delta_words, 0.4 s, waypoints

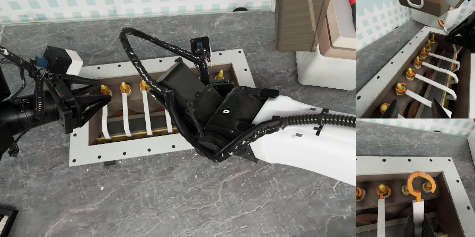R 69 429 275, 14 61 78, 97 -22 0, 9. L -155 401 245, 74 39 55, 60 -1 -80, 41. Camera 565, 1 91 42, 100 -1 0

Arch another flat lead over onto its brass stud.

R right 5 down 35 near 8 tipnear 24 tipright 3 close 9 L right 0 tipaway 0 open 1
